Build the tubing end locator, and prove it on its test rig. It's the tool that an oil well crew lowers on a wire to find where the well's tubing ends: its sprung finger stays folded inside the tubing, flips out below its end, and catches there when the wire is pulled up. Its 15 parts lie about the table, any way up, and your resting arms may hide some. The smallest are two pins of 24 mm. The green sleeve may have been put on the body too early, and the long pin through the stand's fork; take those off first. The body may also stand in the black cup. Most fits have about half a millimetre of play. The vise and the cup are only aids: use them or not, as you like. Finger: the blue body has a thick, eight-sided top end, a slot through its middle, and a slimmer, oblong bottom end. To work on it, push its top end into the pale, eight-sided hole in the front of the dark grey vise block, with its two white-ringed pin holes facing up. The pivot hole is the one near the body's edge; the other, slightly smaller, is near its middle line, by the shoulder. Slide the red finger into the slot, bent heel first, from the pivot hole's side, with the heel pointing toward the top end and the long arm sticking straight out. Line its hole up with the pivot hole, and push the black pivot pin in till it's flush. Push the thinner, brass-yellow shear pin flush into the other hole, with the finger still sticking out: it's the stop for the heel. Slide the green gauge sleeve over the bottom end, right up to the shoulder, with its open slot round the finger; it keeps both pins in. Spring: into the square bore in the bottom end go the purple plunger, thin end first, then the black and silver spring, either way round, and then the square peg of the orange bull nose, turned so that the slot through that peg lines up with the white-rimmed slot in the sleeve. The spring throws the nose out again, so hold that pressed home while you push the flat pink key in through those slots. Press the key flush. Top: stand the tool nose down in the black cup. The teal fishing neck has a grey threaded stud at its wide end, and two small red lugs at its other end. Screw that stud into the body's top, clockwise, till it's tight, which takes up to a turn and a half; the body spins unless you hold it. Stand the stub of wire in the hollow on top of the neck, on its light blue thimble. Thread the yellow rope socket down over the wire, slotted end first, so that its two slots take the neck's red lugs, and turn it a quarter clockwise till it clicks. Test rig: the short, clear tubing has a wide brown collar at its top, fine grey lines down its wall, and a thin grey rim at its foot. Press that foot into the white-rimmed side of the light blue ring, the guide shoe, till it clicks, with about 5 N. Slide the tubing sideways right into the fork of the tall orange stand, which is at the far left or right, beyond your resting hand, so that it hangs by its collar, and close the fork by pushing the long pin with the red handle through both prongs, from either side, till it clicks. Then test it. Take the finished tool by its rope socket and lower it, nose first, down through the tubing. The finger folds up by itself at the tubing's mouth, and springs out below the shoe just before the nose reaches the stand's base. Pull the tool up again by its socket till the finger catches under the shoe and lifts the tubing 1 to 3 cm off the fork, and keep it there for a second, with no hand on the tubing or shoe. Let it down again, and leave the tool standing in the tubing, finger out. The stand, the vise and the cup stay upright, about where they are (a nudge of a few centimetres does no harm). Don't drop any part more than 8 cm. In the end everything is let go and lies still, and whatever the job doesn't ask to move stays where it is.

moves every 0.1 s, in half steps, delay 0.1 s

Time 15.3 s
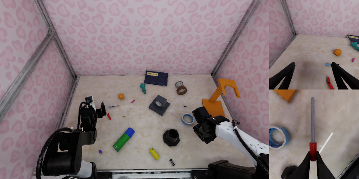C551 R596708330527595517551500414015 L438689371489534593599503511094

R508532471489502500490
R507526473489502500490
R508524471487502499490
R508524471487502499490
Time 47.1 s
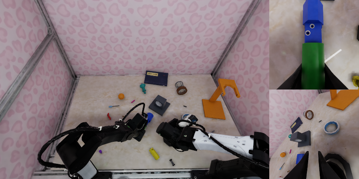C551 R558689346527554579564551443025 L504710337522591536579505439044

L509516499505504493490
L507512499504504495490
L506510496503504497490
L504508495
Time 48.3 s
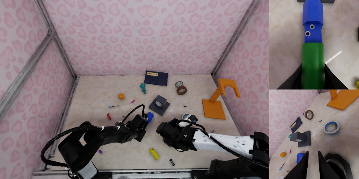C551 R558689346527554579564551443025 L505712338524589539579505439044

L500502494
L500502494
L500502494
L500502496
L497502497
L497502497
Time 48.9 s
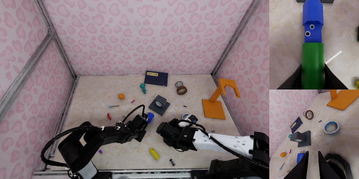C551 R558689346527554579564551443025 L505712338525589539579505438044

L497502497
L497502497
L497502497
R490502509500484500475 L497502497
R479504515498466499475 L497502497
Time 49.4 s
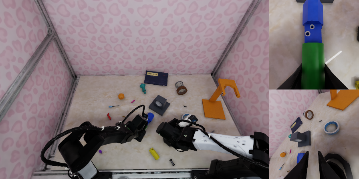C551 R557689346527554580565551443017 L505712338525589539578505438044

R468502521500452500492 L497502497
R456492529501444503500 L497502497
R443486533502440505500 L497502497
R437486533504436506500 L497502497
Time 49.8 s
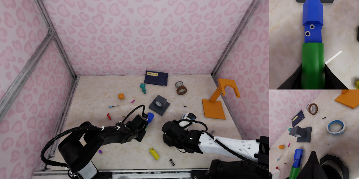C551 R556693348513557581576547455000 L505712338525589539578505438044

R433484531504434506500 L497502497
R432482529506432507500 L497502497
R430476530508432507500 L497502497
R430474528509430510500 L497502497
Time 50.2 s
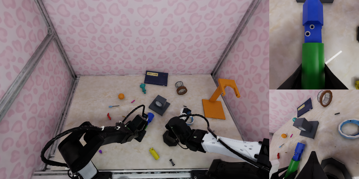C551 R551695351492560580586544475000 L505712338525589539578505438044

R431474526509430510500 L497502497
R432480524507428509500 L497502497
R429482521508428507500
R428474523509428510500
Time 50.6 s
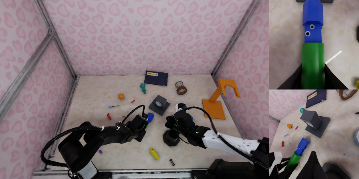C551 R546697354471563572590544498000 L505712338525589539578505438044

R424460527513428512500
R424450532516428515500
R425452530516428515500
R429458525514428514500
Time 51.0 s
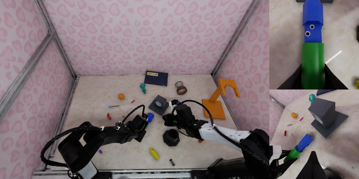C551 R540699356452566558587544522000 L505712338525589539578505438044

R433464520512428513500
R439468516511428511500
R442480515509432510500
R442492515507438509500
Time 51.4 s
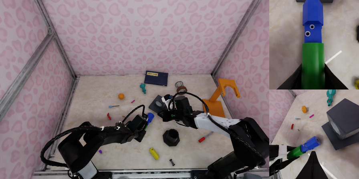C551 R534699360438564544578546543000 L505712338525589539578505438044

R446508517506454511500
R452516517506470511500
R464504514506480511500
R470492520510488513500
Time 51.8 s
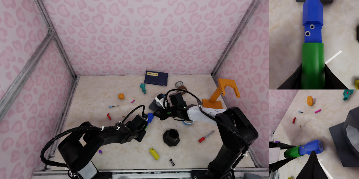C551 R528705363430566528567547557000 L505712338525589539578505438044

R467482528516490515500
R471486525516490515500
R474492522514492514500
R478488517512492513500
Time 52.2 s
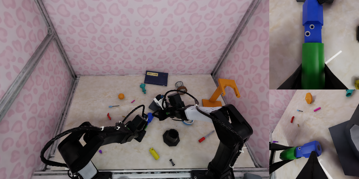C551 R526708364429565527566547559000 L505712338525589539579505438044

R481494514509494510500
R485500509506494507500
R488504508504496506500 L503502497
R491510505502496505500 L503502497
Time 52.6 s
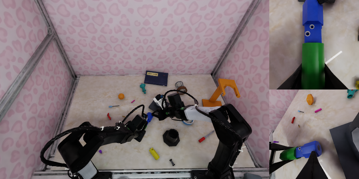C551 R526708364428564528565547560000 L504712338524589539579506439044

R493514501501496503500 L503502497
R494520500499496502500 L503502497
R496520500 L503502497
R496520500 L503502497
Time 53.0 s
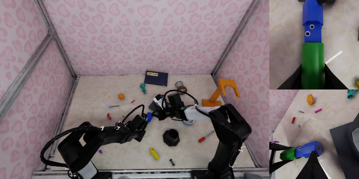C551 R526708364428564527565547560000 L504712338524589539579506439044

R494520500 L503502497
R496520500 L503502497
R496520500 L503502497
R494520500 L503502497
R494520500 L503502497
R496520500 L503502497
R496520500
R496520500 L503502497
R496520500
R494520500
R494520500
R496520500 L497502492
R496520500 L493502486
R496520500 L486500477
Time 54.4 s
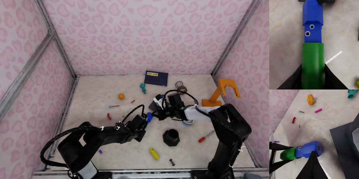C551 R526708364428563527564548560000 L504712338524589540579506439044

R496520500 L482498471500500500490
R497520503 L473500459
R498520506 L471500454
R501516507 L469500449
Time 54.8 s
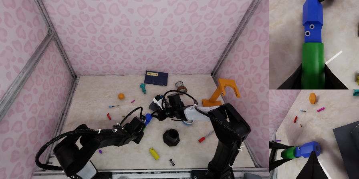C551 R525709364426563525563549561000 L502712335525588540578506438044

R499506502 L467500454
R493478501507498505500 L456500469499486502490
R490472503506496507500 L454502479500482504490
R491474501506496507500 L456502486500478504490
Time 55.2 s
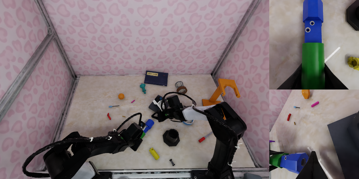C551 R526714364430566526566547559000 L500712326530588536573503431044

R493474501504498506500 L460502499502476505490
R493476501504498506500 L459502501502476505490
R494478500502498505500 L458502502502474505490
R496486498 L456502502502474505490
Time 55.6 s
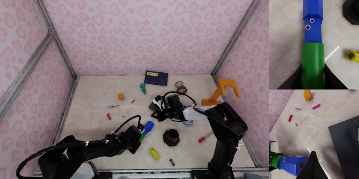C551 R526712365429565527565547560000 L498712322531588535571503430044

R497494497 L456502502502472505490
L458502502502472505490
L459502505502472505490
L461502510502472505490
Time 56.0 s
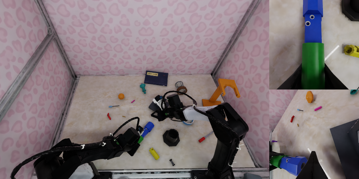C551 R525711364428564526564547561000 L497712320531588535571503430044

L464502515504472506490
L465502516503472508490
L466502519503472508490
L467502517502472505490
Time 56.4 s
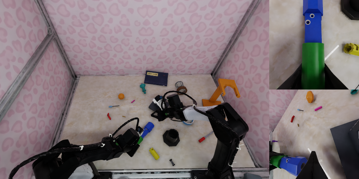C551 R525711364427564526564548561000 L496712319531588535571503429044

L466502519502472505490
L467502517502474505490
L470502516503478508490
L474502515503482508490
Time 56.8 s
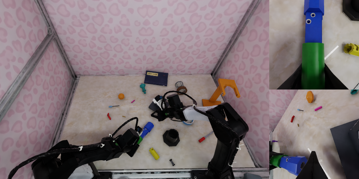C551 R525711364427564526564548561000 L496712319531589535573501432044

L479502515506484507490
L482502512504488506490
L487502510504492506490
L491502505
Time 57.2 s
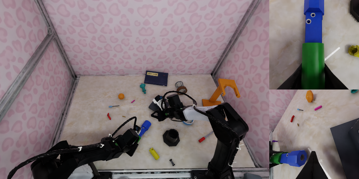C551 R525711364428564526564548560000 L494712320527589538578503437044

L497502503
hold
hold
hold
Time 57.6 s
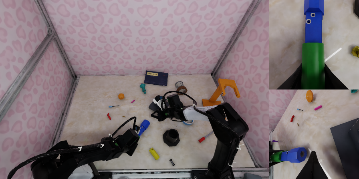C551 R525711364428564526564548560000 L493712320525589539579505439044

hold
L503502499498502499514
L503502499498502499514
L503500499498502499513
L500500500500500500500
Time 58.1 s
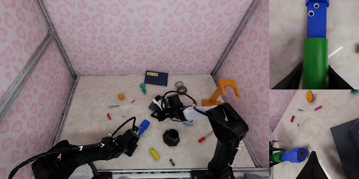C551 R525711364428564526564548560000 L491714319521590537580506440056

hold
hold
hold
R523484490515490495530 L504478506
R548470478527480492530 L509458510
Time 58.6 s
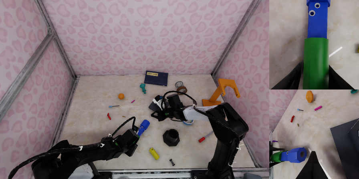C551 R525710364428564526564548561005 L490714319521591537580506441057

R567458469539472488520 L513438516
R577462460542466487500 L526418521505504493500
R572476456541462484500 L551400540513506484500
R566488449538460481500 L573386555521508474500
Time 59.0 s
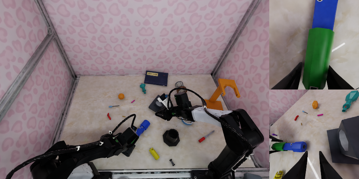C551 R534700363427561532558531575029 L486711318511595530581509442057

R558498452536460480500 L589392573530512469500
R553502455534462481500 L599400586534514464500
R539510462526468485500 L596414582534514464500
R536516465523470486500 L605434592537514461495
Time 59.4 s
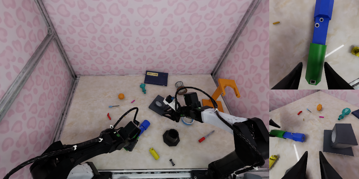C551 R543695360427560533547509588029 L490704323513593533581510442057

R534518469522470487500 L615448600543514457495
R525520471515476491500 L607446589541514458500
R522520472512478492500 L601446586540512460500
R523522475519474490500 L588434570537512461500
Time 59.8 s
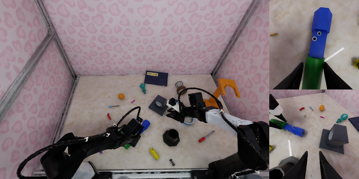C551 R548695359427560533538495592029 L496708330518591538580509441053

R532524479527470487500 L578434558533512466500
R536528485534466486500 L569430548530510469500
R532534489536464485500 L563432541527510470500
R525542493536460485500 L560434537525510471500
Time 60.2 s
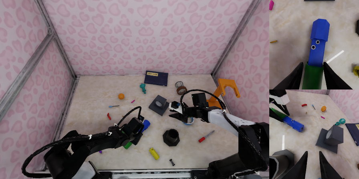C551 R552695360427559534526478594029 L498708333521588542580509440053

R520550498536460485500 L560436537525510471500
R517560505536460485500 L557438536524508473500
R515564510539462483500 L552442532521506476500
R516560515538464485500 L543448528517504479500
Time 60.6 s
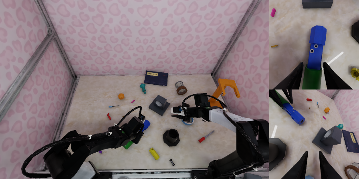C551 R556699362426558533507458590029 L501706335525586545579509439053

R516554515535468488500 L533458524514502482500
R515550510530472490500 L526470517510502487500
R516538502519480495500 L513484510506500491500
R517530496510486497500 L507492505
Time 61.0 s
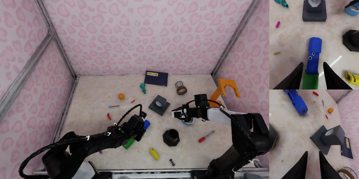C551 R559705366426558533492442581029 L505701338532580550578507438053

R518526492502492501500
R517526490497494501500
R516528487493494501500
R517528485490496503500
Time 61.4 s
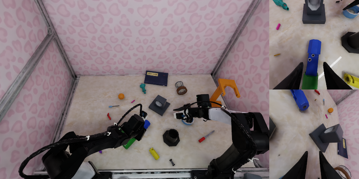C551 R562705367425557535488437577029 L505700338534580550578506438053

R511528483490496503500
R506528481488496504500
R499526480488496504500
R499526480488496504500
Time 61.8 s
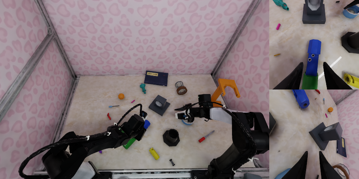C551 R564705368425556535487436576029 L505700338534580550578506438053

R499526482488498504500
R500526483486498503500
R500524485488498504500
R501516487491500501500
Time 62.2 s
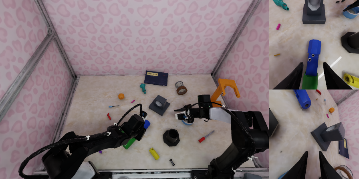C551 R564707367425557533487438578029 L505700338534579551578506438053

R500506494
hold
hold
hold
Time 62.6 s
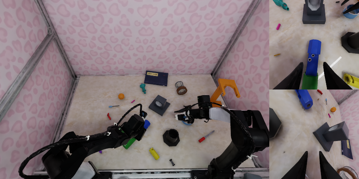C551 R564708366424557531487440579029 L505700338534579551578506438053

hold
L499508502489510511500
L500512506479520520500
L506532507476524523500
L499558502475524524500
L492570484476522523500
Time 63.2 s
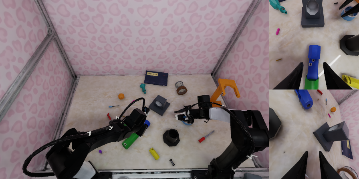C551 R564708366424557531487440579029 L508698343533583545575506434053

L490564481482516517500
L496548488489512511500
L500542494493508506500
L501540498496506505500
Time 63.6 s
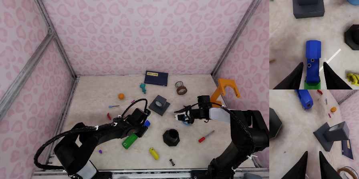C551 R564709365424557531487440579029 L507705341530588537571505430053

L502536501497506503500
L502536501
L502538501
L500538500
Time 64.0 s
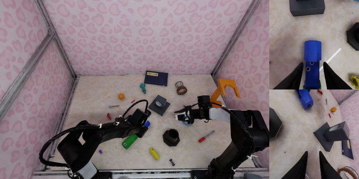C551 R564709365424557531487441579029 L508707342530588536570505429053

L499534497
L497528497
L494524493
L492526493
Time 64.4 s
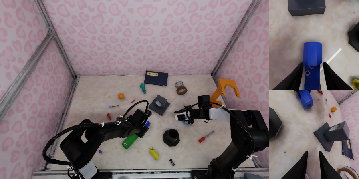C551 R564709365424557531487441579029 L509709343530588536570505429053

L492526493496504505500
L492526493496504505500
L490524492
L492518493
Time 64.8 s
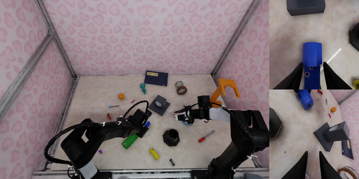C551 R564709365424557531487441579029 L509710343530588536569505428053

L494512493
L498506495
L497504497
hold
